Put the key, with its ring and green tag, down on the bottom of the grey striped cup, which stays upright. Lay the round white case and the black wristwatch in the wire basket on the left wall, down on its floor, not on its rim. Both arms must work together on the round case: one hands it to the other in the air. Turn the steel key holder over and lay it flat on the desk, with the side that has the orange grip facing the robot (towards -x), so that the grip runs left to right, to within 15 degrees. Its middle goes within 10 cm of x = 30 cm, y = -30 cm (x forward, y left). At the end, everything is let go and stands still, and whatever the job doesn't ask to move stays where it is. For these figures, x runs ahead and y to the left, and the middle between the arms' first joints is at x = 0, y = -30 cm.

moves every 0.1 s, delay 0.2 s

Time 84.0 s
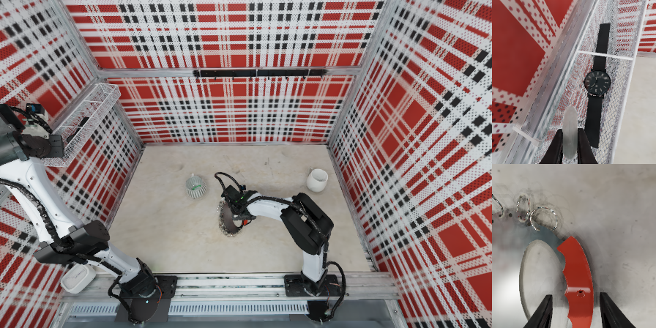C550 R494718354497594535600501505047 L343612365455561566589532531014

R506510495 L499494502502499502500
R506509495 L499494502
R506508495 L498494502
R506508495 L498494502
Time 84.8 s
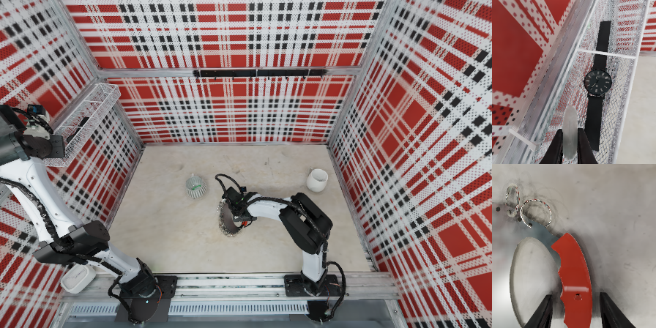C550 R495720353498594534600501504047 L342612366455561565589532532014

R503502498 L499497500
R503502498 L500498499
R503502497
R503502497
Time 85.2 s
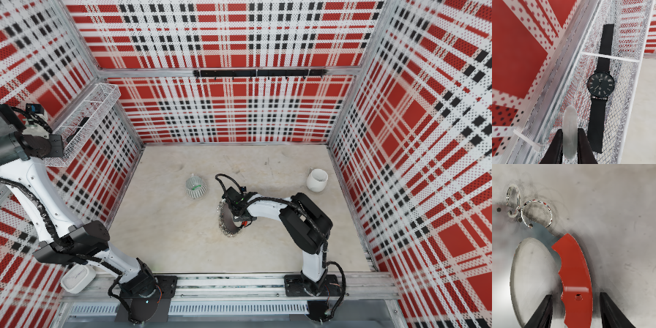C550 R495720353498594534600501504047 L342611366454560565589533533014

R503502498
R503502498
R503502497
R503502497
R503502497
R503502497
R503502497
R503502497499500499460 L501499500500500500514
R503502497499500499460 L501499500500500500510
R503502497499500499472 L500500500500500500506
R504501497499500498472 L499502500
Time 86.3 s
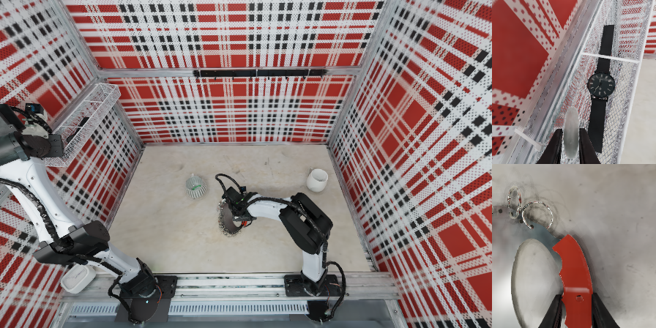C550 R495720353497594535600502505029 L342610365453559566588533533025

R504502497499500498472 L499503500
R505502496 L500503501
R505502497 L500503501
R505502496 L500503501
R505502496 L499503500
R505502496 L499503500
R505502497 L500503500
R505502496 L500503501
R505502496 L500503501
R505502496
R505502497
R504501497
R504502497
R504502497
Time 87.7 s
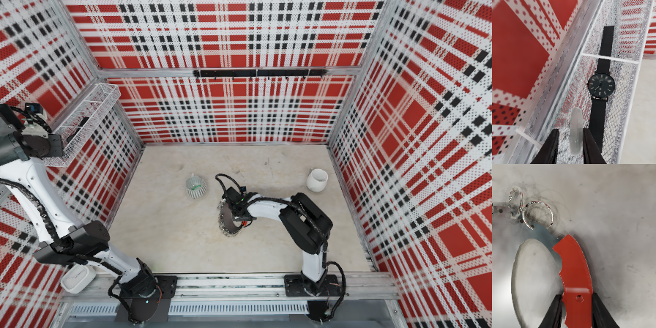C550 R495720353497594535600502505029 L342611365453559566588533533024

R504501497
R504497497 L500497499
R504493497 L501493499502500500500
R503483498498501499490 L506484496505501500500
R503473498497501500490 L510478495507502500500
R501467498495502503490 L523473491511506499500
R497463499493503508490 L534472489515509498500
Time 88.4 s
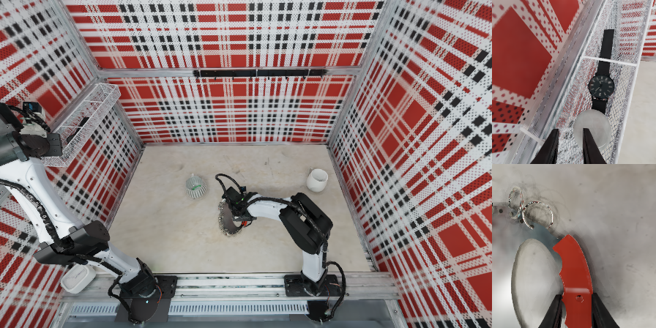C550 R495719353498594533600500504029 L342608365453557567588533534024

R493465501495503509490 L532478489513509497500
R488466504495503513490 L536482491514512499500
R486467504494504515490 L538490496515514501500
R486469504494504515490 L535500499512514501500
